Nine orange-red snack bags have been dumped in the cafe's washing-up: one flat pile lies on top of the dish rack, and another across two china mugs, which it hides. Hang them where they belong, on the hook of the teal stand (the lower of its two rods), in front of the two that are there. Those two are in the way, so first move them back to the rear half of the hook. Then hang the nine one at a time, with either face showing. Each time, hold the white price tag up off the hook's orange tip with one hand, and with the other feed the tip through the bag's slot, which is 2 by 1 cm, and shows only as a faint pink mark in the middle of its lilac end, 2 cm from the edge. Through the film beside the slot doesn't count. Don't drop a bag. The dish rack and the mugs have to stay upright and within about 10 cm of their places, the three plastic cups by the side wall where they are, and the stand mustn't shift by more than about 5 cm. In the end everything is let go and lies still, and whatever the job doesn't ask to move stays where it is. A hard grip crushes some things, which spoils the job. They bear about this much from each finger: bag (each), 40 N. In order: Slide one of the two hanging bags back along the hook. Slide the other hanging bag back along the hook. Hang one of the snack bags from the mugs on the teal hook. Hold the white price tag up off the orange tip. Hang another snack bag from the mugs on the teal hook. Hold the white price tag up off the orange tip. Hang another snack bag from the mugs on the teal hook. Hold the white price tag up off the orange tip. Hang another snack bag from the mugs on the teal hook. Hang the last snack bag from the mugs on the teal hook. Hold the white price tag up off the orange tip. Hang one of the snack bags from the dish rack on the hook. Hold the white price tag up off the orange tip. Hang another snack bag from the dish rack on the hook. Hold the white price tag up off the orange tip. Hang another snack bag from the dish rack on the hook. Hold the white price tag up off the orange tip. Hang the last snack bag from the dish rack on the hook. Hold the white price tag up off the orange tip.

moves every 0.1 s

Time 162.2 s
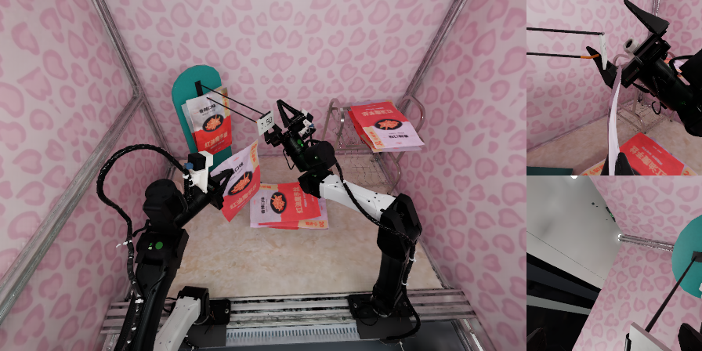C550 R504590388444439556457579544093 L477609348564499576576492436004

R514488481501500500500
R516484478
R517485478
R514488482
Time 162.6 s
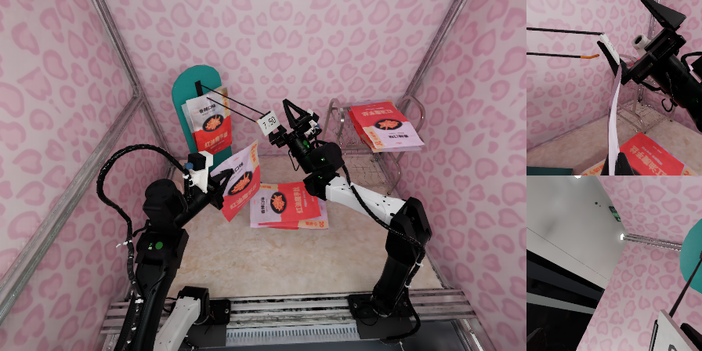C550 R507586383445437555456578545093 L477609348564499576576492436004

R511489485494501495494
R509491487486501488494
R506491490481501483488
R505489491480501481488
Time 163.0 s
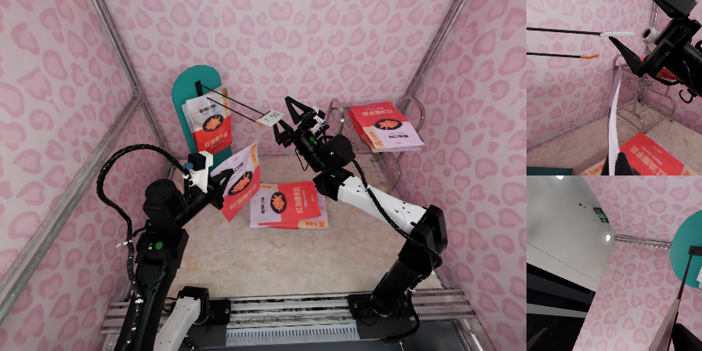C550 R510583381440449561464586536081 L477609348564499576576492436004

R501492495483501484488
R496505499485501486490
R493518502487500488493
R494519502490500491500
